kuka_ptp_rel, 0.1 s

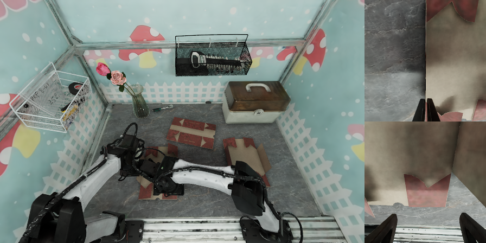R joints 71 125 102 -66 -2 70, 141 99 59, -2 4 -100, -1 -100 -4, 80. L joints -11 76 45 -51 3 -11, 227 249 61, 12 -8 -99, 0 -100 8, 2. Camera -52 41 797, 62 0 -78, -1 -100 0

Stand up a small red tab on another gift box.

R: PTP_REL {A1 0.07, A2 0.19, A3 -0.64, A4 0.72, A5 0.13, A6 0.06}
R: GRIP(80.1)
L: PTP_REL {A1 -0.12, A2 0.03, A3 0.03, A4 0.00, A5 0.03, A6 0.16}
L: GRIP(0.0)
